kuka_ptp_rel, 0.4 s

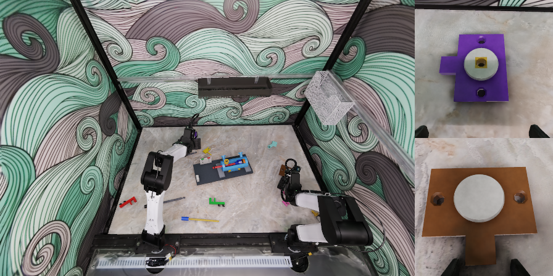R joints -2 81 17 14 19 21, 290 -372 14, 60 -35 -72, -49 -87 1, 46. L joints -16 125 85 -7 -13 -13, 549 186 59, 71 3 -71, 5 -100 0, 92. Camera -114 61 905, 64 1 -77, -1 -100 -2

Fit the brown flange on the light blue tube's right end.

R: PTP_REL {A1 -0.55, A2 3.20, A3 0.56, A4 2.73, A5 -0.17, A6 -0.24}
R: GRIP(45.9)
L: GRIP(91.7)
